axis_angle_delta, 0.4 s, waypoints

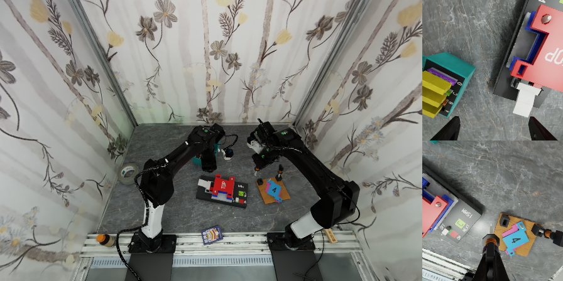R 289 -181 211, 16 9 -98, 47 -88 0, 8. L 323 52 164, 7 -8 -99, -99 -10 -6, 78. Camera -130 52 908, 63 -1 -78, -2 -100 0

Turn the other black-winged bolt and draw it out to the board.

right position: -0.2 -4.2 -2.4; rotation: 0.02 -0.08 -1.00 14.8; gripper: 0.0
left position: -6.5 -4.9 -0.1; rotation: 0.39 0.12 -0.91 14.2; gripper: 7.8
